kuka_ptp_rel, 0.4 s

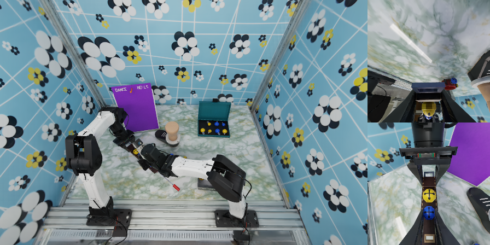R joints 64 109 73 4 10 7, 263 171 147, 51 68 -52, 79 -62 -3, 20. L joints -2 113 96 -85 17 -52, 322 247 115, -23 -28 -93, 79 -62 -1, 40. Camera -110 -53 880, 63 1 -78, 1 -100 0

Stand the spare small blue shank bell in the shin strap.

R: PTP_REL {A1 0.06, A2 0.00, A3 -0.18, A4 0.19, A5 0.05, A6 0.03}
R: GRIP(0.0)
L: GRIP(0.0)
